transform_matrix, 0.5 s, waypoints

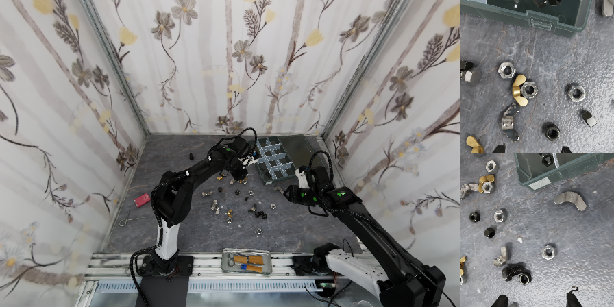R 235 -196 170, 46 30 -83, -1 -94 -34, 38. L 361 2 132, 22 -35 -91, -87 -48 -3, 39. Camera -130 69 884, 63 -1 -77, 0 -100 2
right matrix: 0.886 -0.012 0.464 0.235 -0.169 -0.939 0.299 -0.196 0.432 -0.343 -0.834 0.170; gripper: 0.038
left matrix: 0.430 -0.875 0.224 0.361 -0.804 -0.484 -0.345 0.002 0.410 -0.032 -0.911 0.132; gripper: 0.039

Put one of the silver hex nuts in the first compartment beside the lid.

right matrix: 0.637 -0.747 0.191 0.254 -0.771 -0.624 0.129 -0.161 0.022 -0.230 -0.973 0.078; gripper: 0.037
left matrix: 0.750 -0.604 0.270 0.305 -0.563 -0.797 -0.218 0.172 0.347 0.012 -0.938 0.141; gripper: 0.040
